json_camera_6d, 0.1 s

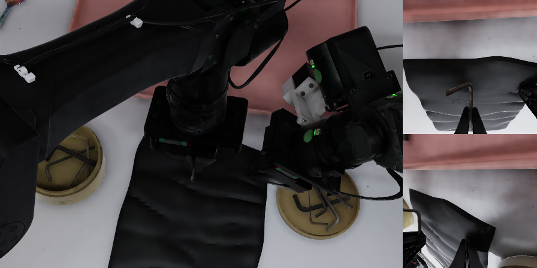R 67 43 741, -60 27 76, 78 41 47, 0. L -7 32 721, -2 60 80, 99 15 -8, 3. Camera 701, 3 -44 -90
{"right": {"position": [0.067, 0.043, 0.741], "rotation": [0.181, -0.873, 0.453, 0.782, 0.407, 0.472], "gripper": 0.000}, "left": {"position": [-0.007, 0.032, 0.721], "rotation": [0.170, -0.788, 0.592, 0.985, 0.151, -0.082], "gripper": 0.003}}

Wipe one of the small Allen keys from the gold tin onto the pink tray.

{"right": {"position": [0.071, 0.045, 0.745], "rotation": [0.189, -0.873, 0.450, 0.796, 0.405, 0.450], "gripper": 0.000}, "left": {"position": [-0.003, 0.026, 0.711], "rotation": [0.174, -0.799, 0.576, 0.985, 0.145, -0.098], "gripper": 0.000}}
